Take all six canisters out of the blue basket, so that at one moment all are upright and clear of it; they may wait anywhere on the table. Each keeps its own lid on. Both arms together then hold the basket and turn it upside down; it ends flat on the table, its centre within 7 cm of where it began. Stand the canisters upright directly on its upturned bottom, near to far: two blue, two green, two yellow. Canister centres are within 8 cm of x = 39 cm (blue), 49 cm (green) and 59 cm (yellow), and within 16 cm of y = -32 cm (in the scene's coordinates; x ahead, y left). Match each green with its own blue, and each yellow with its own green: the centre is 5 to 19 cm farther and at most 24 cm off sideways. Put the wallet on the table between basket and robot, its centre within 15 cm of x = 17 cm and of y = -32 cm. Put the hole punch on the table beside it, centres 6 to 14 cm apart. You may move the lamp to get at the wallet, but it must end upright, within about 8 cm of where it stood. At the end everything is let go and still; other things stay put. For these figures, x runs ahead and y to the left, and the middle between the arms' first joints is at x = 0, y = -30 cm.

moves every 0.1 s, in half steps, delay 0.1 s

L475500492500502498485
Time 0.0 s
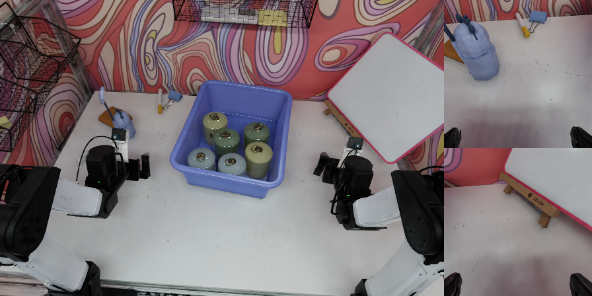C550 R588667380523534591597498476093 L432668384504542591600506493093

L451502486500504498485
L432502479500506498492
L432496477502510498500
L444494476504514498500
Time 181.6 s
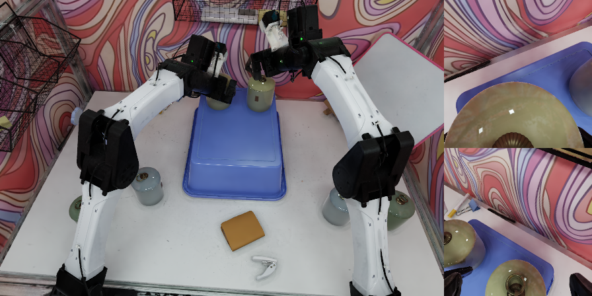C550 R528616424461557573587498548093 L498639426535567565588500453093

R517478455502500506500 L502410504510500495500
R512464467507498508500 L502436504506500498500
R514464469509500507500 L500462500504500498500
R520482468506502506500 L500478498504500498500
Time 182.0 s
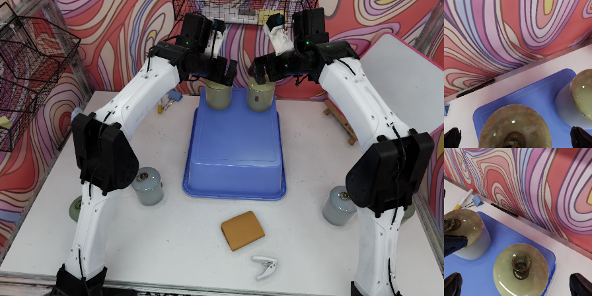C550 R530614418461557572588499548093 L498622427538559571588500453093

R525506456 L500464500508500495500
R520502472500504502500 L500462502510500495500
R530500470500508502500 L488450479512500493500
R543508463498514502500 L477442456516500493500
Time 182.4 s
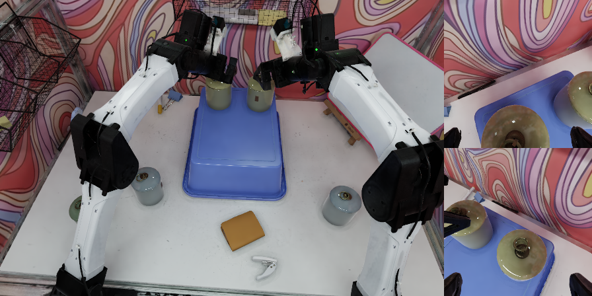C550 R533614412461557573588500547093 L498620426539558571588500453093

R561524450494520502500 L465454436512498493500
R569522451494526502500 L463460436514496493500
R571518455496528502500 L458484449510492493500
R569520457496528500500 L455514455502488496500
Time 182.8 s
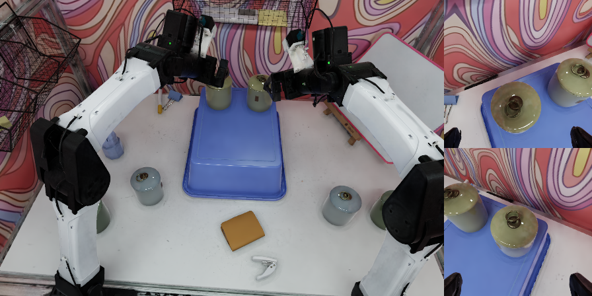C550 R541618403466559573592502540093 L491614414539556573588500453093

R571526457494528500500 L451530461498484498500
R571530455492528501500 L445534462496482498500
R573532455492528501500 L441530460496480498500
R571534453492528499500 L437526460496480498500
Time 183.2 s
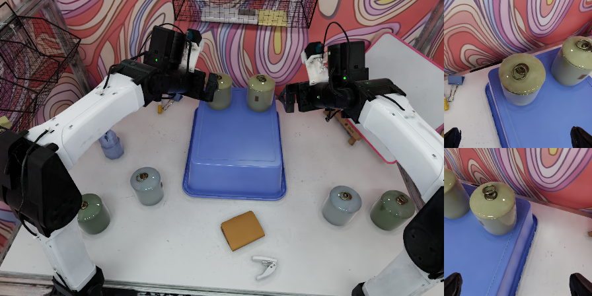C550 R551621394476562575596504528093 L484618404534558574591499459093

R571534451492528499500 L435524461496480498500
R571534451490528499500 L435528461494480498500
R570534449490528501500 L435534459492480501500
R570536449490528501500 L437538456492480501500
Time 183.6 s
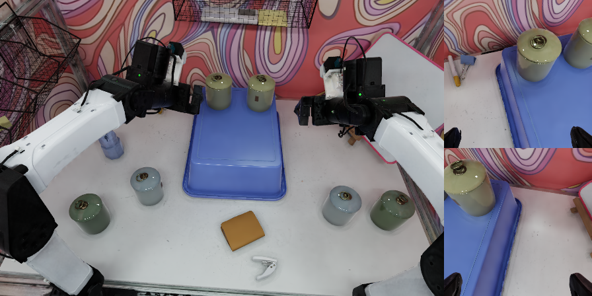C550 R560625387484564575598504517093 L475620396529560574594497466093

R570542445488528499500 L435542455490480501500
R570544445486528499500 L434544453490478501500
R570544443484528499500 L432544453488478503500
R570548441484528499500 L434546451486478503500
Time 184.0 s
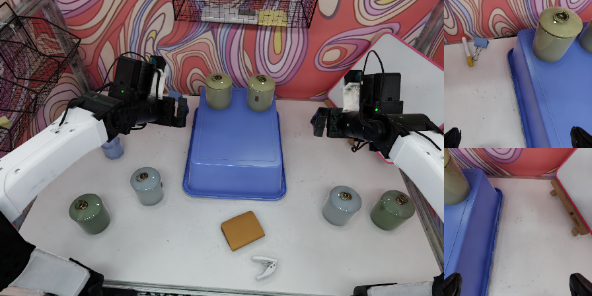C550 R571628378495566575600505502093 L465624386522563575597496475093

R570550437482526499500 L432548449486480503500
R568550437482526499500 L432552447484480503500
R568548437482526499500 L432554445484480503500
R565550435482526499500 L434554445484480503500
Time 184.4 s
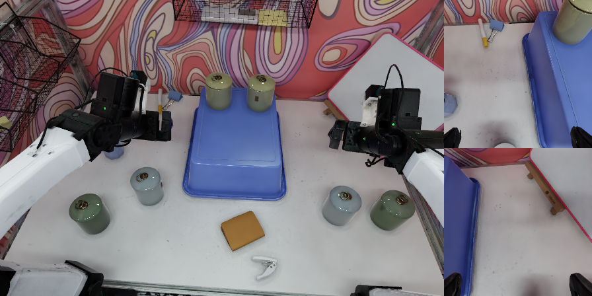C550 R582633369504569572599506489093 L455628377515566574599495484093

R565552435482526499500 L434554445484480505500
R565552433482526499500 L434554443482480505500
R565552435482526501500 L434554443482480505500
R563550433482524501500 L434554443482480503500
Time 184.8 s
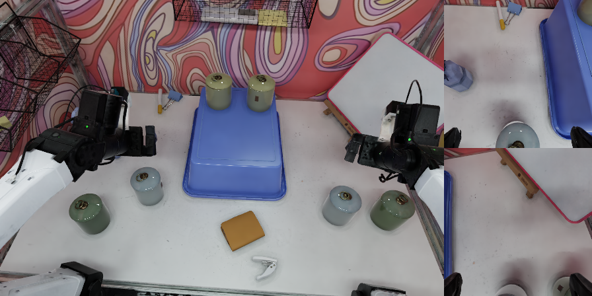C550 R593638360514573567597505475093 L445633367508569572600495494093

R561550433480524501500 L434556441480480503500
R559550434480522501500 L436556440480482503500
R557550434480520501500 L437556438480482503500
R557552432480520501500 L439558436478484504500
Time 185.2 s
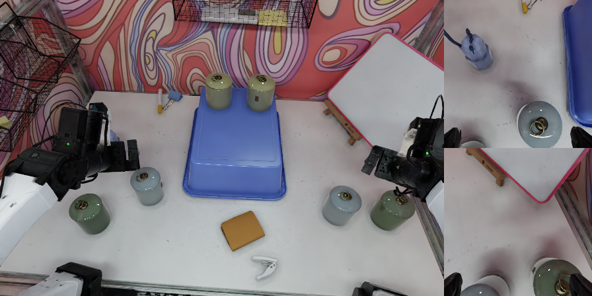C550 R604642351523576561592504461093 L434637358500572570600496505093

R553552434480518501500 L441558436478486504500
R551550434480516501500 L443558436478488502500
R531540454484508503500 L465548454480494501500
R510530471486502503500 L471544458482498501500
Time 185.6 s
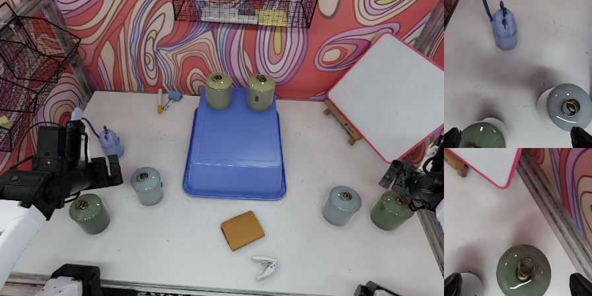C550 R614647342531579553585501448093 L424642349491575566599497517093

R493522486490496503500 L475542462482498501500
R489520491490494505500 L471546460482496501500
R489520491490494505500 L482540471482500501500
R489522491490494505500 L486534475484502499500
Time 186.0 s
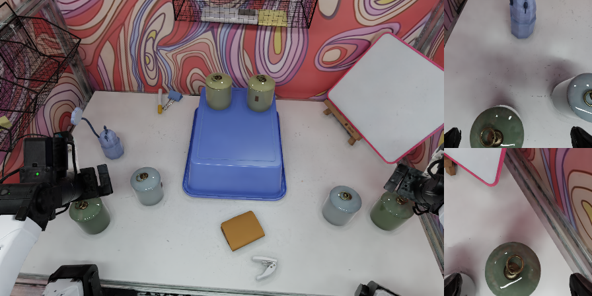C550 R616648340532579552584500446093 L418645343487577563598498522093

R491518493492496503500 L488530479486502499500
R494516494494498502500 L488532477486502499500
R496510496 L490532479488502499500
R498506500 L493530480488502499500
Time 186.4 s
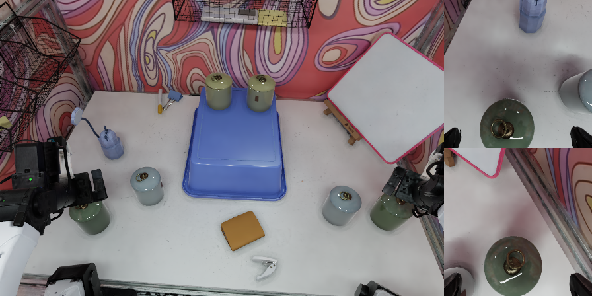C550 R615650339531581550585500448093 L415646340486578561597499524093

L493530482488502499500
L493528484488502499500
L493528484488502497500
L497526488488504497500
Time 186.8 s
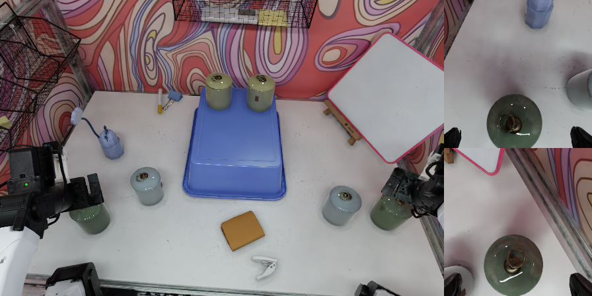C550 R615650339530582549585500448093 L413647338484578560597500526093

L501524492490504497500
L506522496490506497500
L506522496490504497500
L506522496490504497500
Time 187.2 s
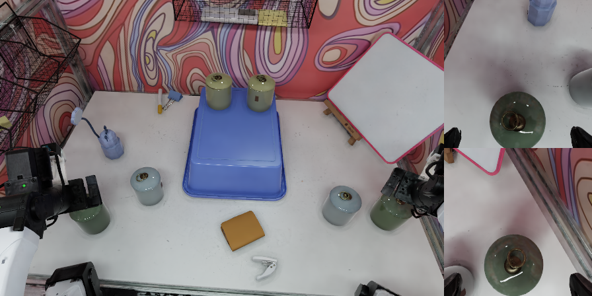C550 R615650339530582549586500448093 L413648337484579559597500526093

L504520496492504497500
L504518498492504499500
L502514498494502498500
L502508500
hold
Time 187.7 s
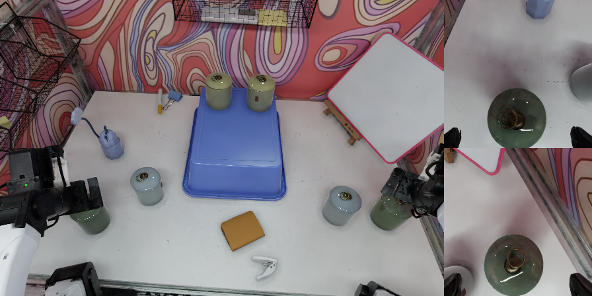C550 R615650339530582549586500448093 L413650337486581557597500524093

hold
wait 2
R501508508 L498520504
R501516514 L497542508
R501528516 L497558512
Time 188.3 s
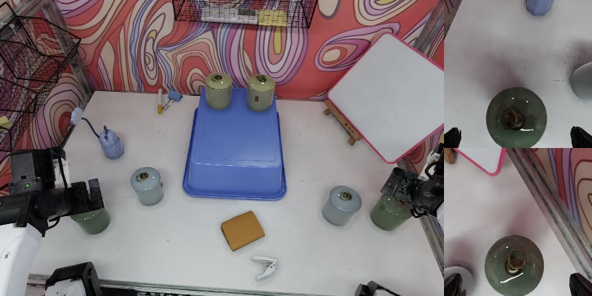C550 R615651340530582550586500449093 L413653336486582555597500524093

R503534514 L495554518
R505540510 L494544523510500503500
R507544508 L492540523512500503500
R507550508 L492540523512500503500
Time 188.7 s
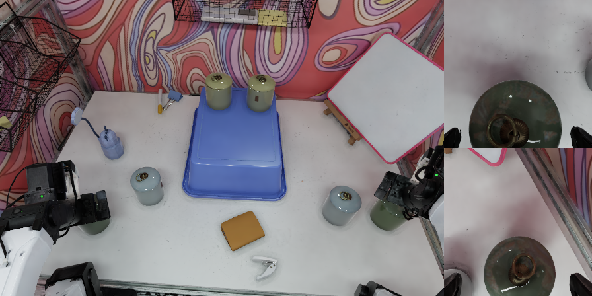C550 R614658341528583549587500450093 L414665336487584552597500524093

R509552509 L491540521512500503500
R509552511506504498500 L493520521512500503500
R511552511506504498500 L493500521512498503500
R511530511508504495500 L491486521510498503500
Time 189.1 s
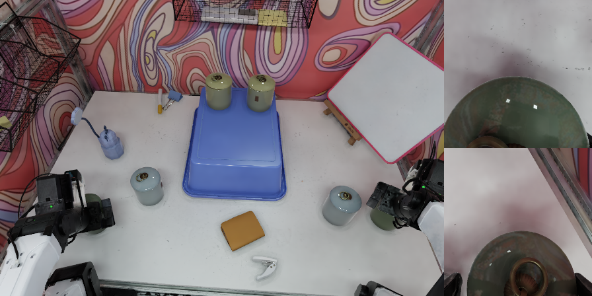C550 R613669341527584547586500450093 L414673336488584553597500523093

R511508513508504495500 L493486517508498503500
R513490513508504495500 L495490510506498502500
R511488509506504498500 L495490510506498502500
R508492505 L497492508504498502473
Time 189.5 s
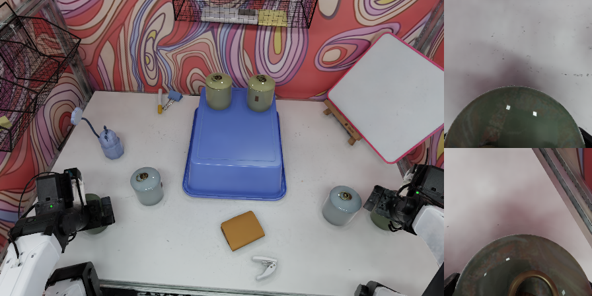C550 R614672341528582549586500450093 L413673337487582555597500523093

R506494504 L496494506504498502473
R506494504 L496496502502500500486
R506494502 L498496502502500500488
R506494502 L498496502502500500488
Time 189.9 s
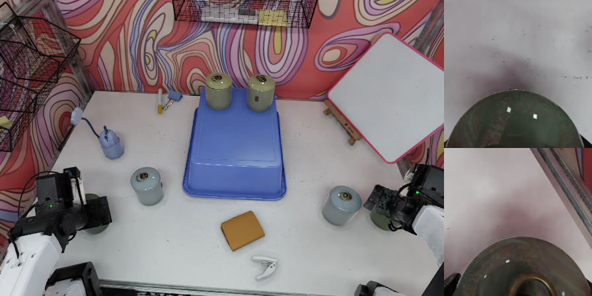C550 R614672342529582549586501449093 L413672338487582556597500524080

R504494502 L498496502502500502488
R502494504 L498496502
R502494504 L498496502
R502496502500500498473 L500496504
R502500500500500500473 L500496502
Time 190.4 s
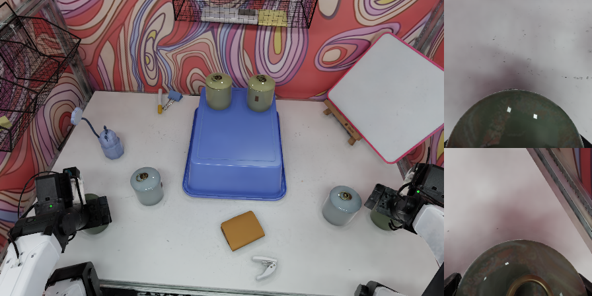C550 R615671342530582549586500448087 L413672338487582556597500524079

R498502498500498500485 L500496502
R498502500500498500486 L500496502
R496502500500498500486
R496502500500498500486
L500468502
L498438502
L498410502
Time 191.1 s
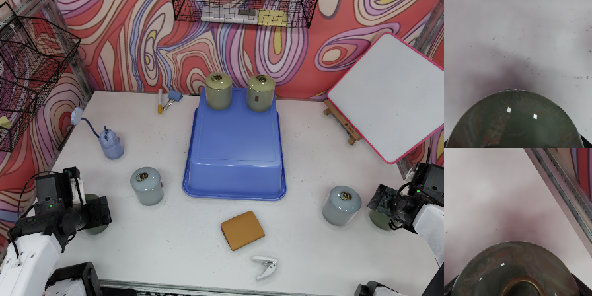C550 R615671342530582549585500448081 L413672337487583555597500524079

L496420506
L500422504
L502428494
L502410494
